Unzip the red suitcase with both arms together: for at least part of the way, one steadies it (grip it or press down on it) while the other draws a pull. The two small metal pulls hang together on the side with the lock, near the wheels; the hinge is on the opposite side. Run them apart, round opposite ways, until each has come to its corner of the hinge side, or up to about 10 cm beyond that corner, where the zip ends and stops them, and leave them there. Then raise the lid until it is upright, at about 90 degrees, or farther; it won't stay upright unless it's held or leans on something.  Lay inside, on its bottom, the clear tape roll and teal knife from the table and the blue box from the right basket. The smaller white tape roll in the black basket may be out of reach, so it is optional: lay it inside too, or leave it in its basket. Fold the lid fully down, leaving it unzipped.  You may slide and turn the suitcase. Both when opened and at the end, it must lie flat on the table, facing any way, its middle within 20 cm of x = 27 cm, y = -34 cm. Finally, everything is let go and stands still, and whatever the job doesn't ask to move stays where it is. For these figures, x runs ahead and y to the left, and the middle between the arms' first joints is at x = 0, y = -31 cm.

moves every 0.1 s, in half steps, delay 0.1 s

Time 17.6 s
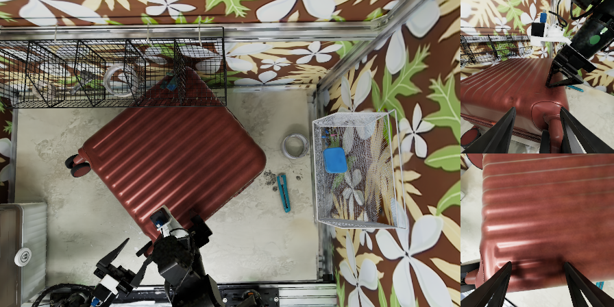C586 R462673218470582549585500552077 L438668200559509580580507441065

R518514485489504494500 L522476472508474490500
R518514485489502494500 L526482466505472491500
R518514485489504494500 L526484466505470491500
R518514485492504493500 L526484466505470491500
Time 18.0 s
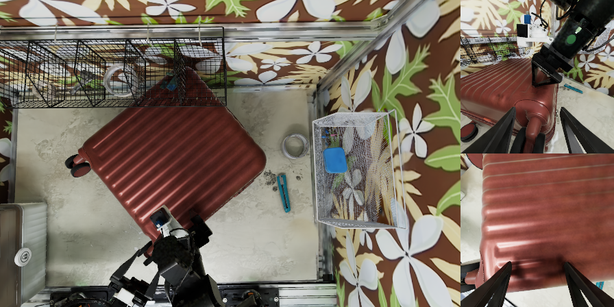C586 R462673218470582549585500552077 L446669192553508584584509446065

R518514485492504493500 L530502468503468491500
R518516485489504494500 L525516475503464491500
R518514485489504494500 L529524476501464490500
R518514485489504494500 L522538484501466490500
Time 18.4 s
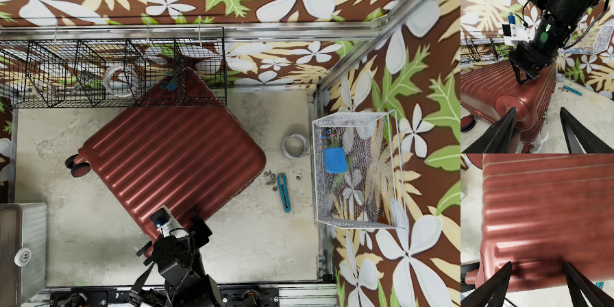C586 R462673218470582549585500552077 L456672185545506589588510454065

R518514485489504494500 L516546495500466487500
R518514485491504495500 L511556504500466487500
R518514485489504494500 L501536504499474489500
R518514485489504494500 L497538508499476489500
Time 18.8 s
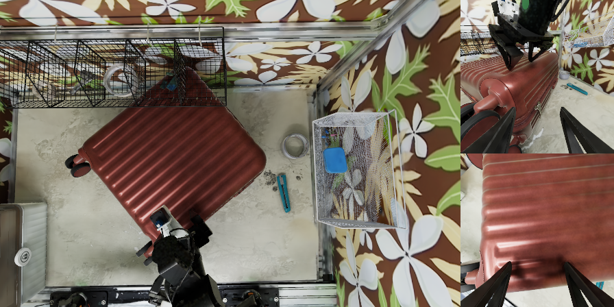C586 R462673218470582549585500552077 L463683183534506594593510466065

R518514485489504494500 L499542510500478487500
R518514485489504494500 L506560513499476489500
R518514485491504495500 L501556511500482494500
R518514485489504494500 L497544509500482494500
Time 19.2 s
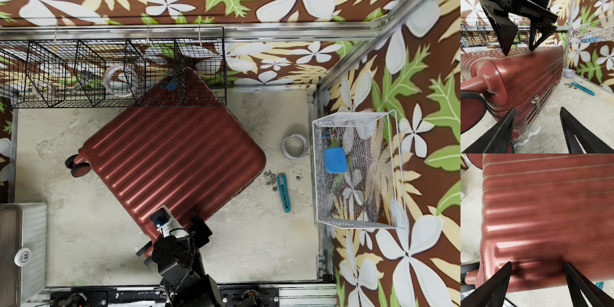C586 R462673218470582549585500552077 L465692183526505596596508474065

R518514485489504494500 L493530508499484489500
R518514485489504494500 L495528509499486491500
R518514485489504494500 L493532508499486496500
R518514485491504495500 L494528506501488496500
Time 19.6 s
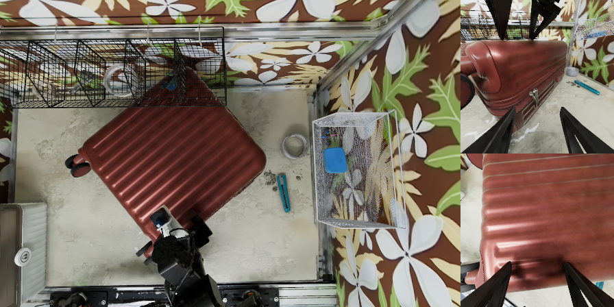C586 R462673218470582549585500552077 L467698184522505598597505478065

R518514485489504494500 L494524506501490496500
R518514485489504494500 L492520506501490498500
R518514485489504494500 L490516505500490500500
R518514485489504494500 L492516504500490500500
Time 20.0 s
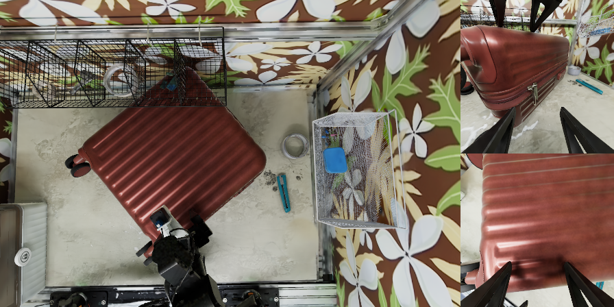C586 R462673218470582549585500552077 L467702184519504598598503481065

R518514485489504494500 L492520506500490500500
R518514485491504495500 L490520505501492503500
R518514485489504494500 L488514504501494503500
R518514485489504494500 L488506504499494502500
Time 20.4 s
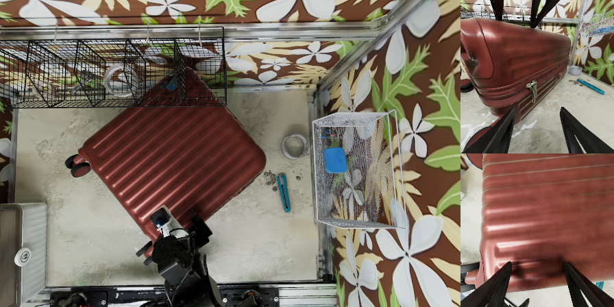C586 R462673218470582549585500552077 L468704184518504598598502482065

R518514485489504494500 L488504504501494503500
R518514485489504494500 L486504504501494504500
R518514485489504494500 L488504504501494504500
R518514485489504494500 L489504503501496504500
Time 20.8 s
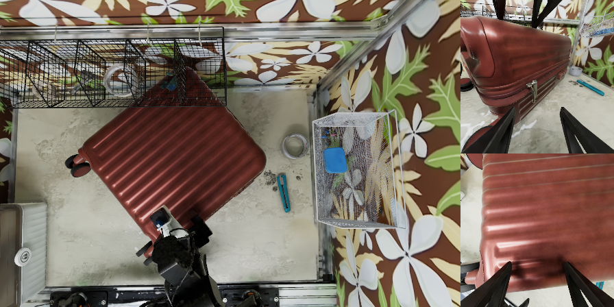C586 R462673218470582549585500552077 L468704185517504598599501483065

R518514485489504494500 L491504503
R518514485489504494500 L493506502
R518514485491504495500 L493506502
R518514485491504495500 L495506503
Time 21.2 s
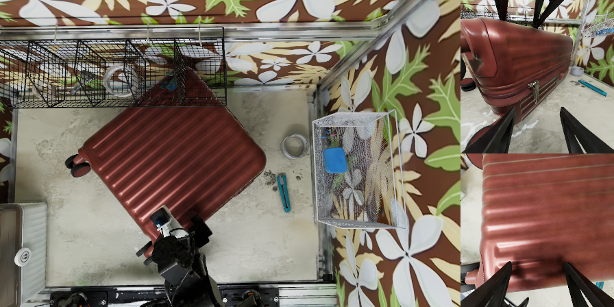C586 R462673218470582549585500552077 L467704185516504599599502484065

R518514485489504494500 L496504501
R518516485489504494500
R518514485489504494500
R518514485491504495500
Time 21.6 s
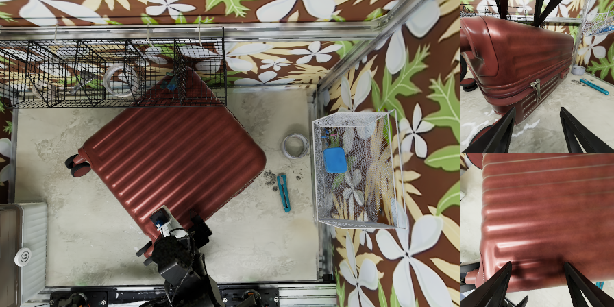C586 R462673218470582549585500552077 L466705185515504599599503484065

R518514485491504495500
R518514485489504494500 L501500504500500500460
R518516485489504494500 L502500507500500500460
R518514485489504494500 L504500514500500500475
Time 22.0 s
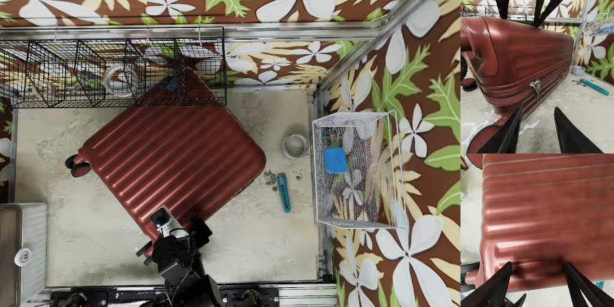C586 R462673218470582549585500552077 L466705185515504599599503485037

R518514485489504494500 L506502519500500500495
R518514485489504494500 L511502525
R518514485489504494500 L514500528
R518514485489504494500 L520496530
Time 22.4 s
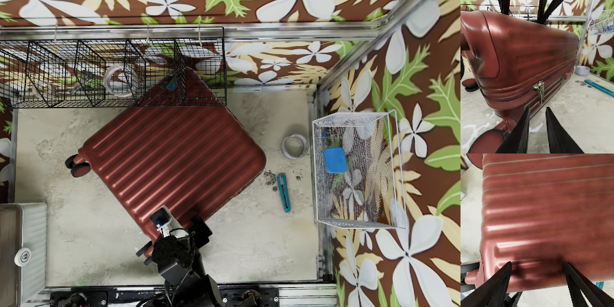C586 R462673218470582549585500552077 L465706188513504599599504487022

R518514485489504494500 L522494528499506497500
R518514485489504494500 L523494525499506496500
R518514485489504494500 L520496515499506497500
R518514485491504495500 L521498513501506498500
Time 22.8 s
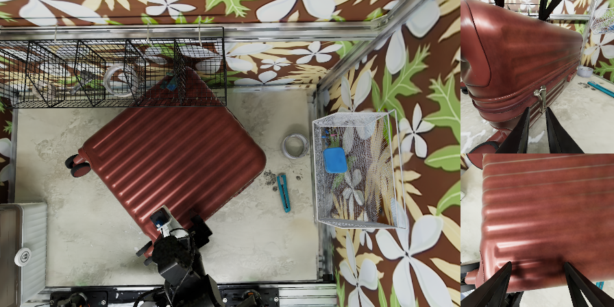C586 R462673218470582549585500552077 L465705193512504599599504488022

R518514485489504494500 L519498513
R518514485489504494500 L520496515
R518514485489504494500 L520494517
R518514485491504495500 L520490515499504496500
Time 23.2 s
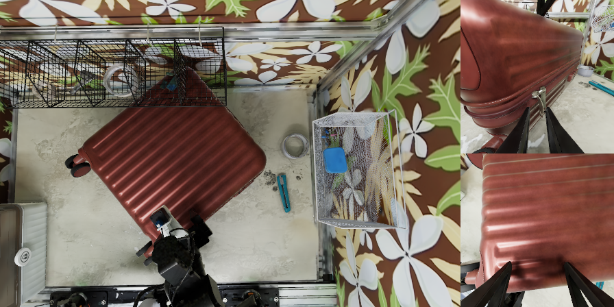C586 R462673218470582549585500552077 L466706195513504599599505487022

R518514485489504494500 L516490514
R518514485489504494500 L514492509
R518514485491504495500 L511494504
R518514485489504494500 L512494502
